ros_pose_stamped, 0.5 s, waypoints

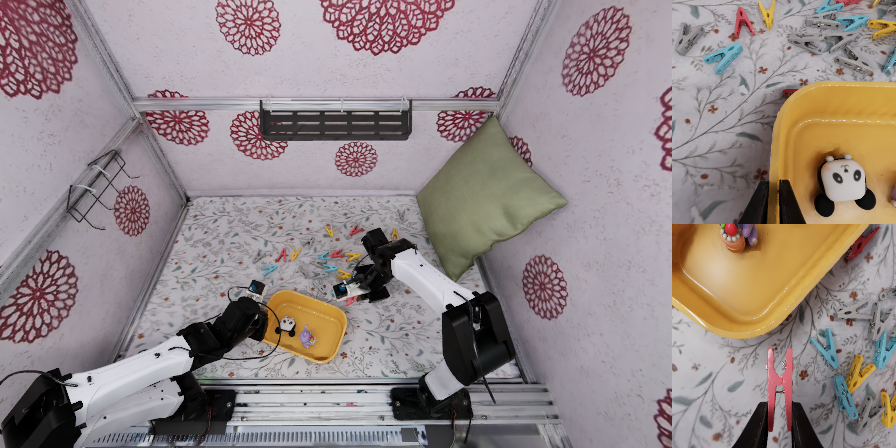R 257 -128 104, 1 37 -93, 93 35 15, 15. L 220 152 70, 65 -23 -72, -34 -94 0, 7. Camera -127 -61 883, 64 0 -77, -1 -100 0
right_pose: {position: {x: 0.2574, y: -0.1284, z: 0.1039}, orientation: {x: -0.548, y: -0.815, z: -0.159, w: 0.102}}
right_gripper: {position: 0.0152}
left_pose: {position: {x: 0.2204, y: 0.1525, z: 0.0696}, orientation: {x: 0.914, y: -0.160, z: 0.368, w: 0.064}}
left_gripper: {position: 0.0067}

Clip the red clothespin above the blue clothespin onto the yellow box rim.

right_pose: {position: {x: 0.2337, y: -0.1199, z: 0.1327}, orientation: {x: -0.442, y: -0.890, z: -0.086, w: -0.078}}
right_gripper: {position: 0.0102}
left_pose: {position: {x: 0.2205, y: 0.1524, z: 0.0698}, orientation: {x: 0.914, y: -0.161, z: 0.368, w: 0.063}}
left_gripper: {position: 0.0021}
